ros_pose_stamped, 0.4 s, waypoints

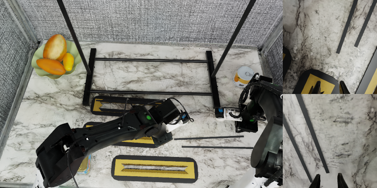R 291 -408 57, -7 5 -100, 97 -22 -8, 24. L 260 -119 67, 17 -36 -92, -93 -37 -2, 24. Camera -42 -30 893, 50 0 -87, 1 -100 0
right_pose: {position: {x: 0.2909, y: -0.4083, z: 0.0572}, orientation: {x: -0.782, y: -0.622, z: 0.012, w: 0.041}}
right_gripper: {position: 0.0237}
left_pose: {position: {x: 0.2602, y: -0.1191, z: 0.0672}, orientation: {x: 0.811, y: -0.550, z: 0.173, w: 0.103}}
left_gripper: {position: 0.0244}

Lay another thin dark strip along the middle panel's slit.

right_pose: {position: {x: 0.2775, y: -0.4344, z: 0.0595}, orientation: {x: -0.730, y: -0.682, z: 0.040, w: -0.010}}
right_gripper: {position: 0.0240}
left_pose: {position: {x: 0.2599, y: -0.1499, z: 0.0595}, orientation: {x: 0.751, y: -0.627, z: 0.158, w: 0.132}}
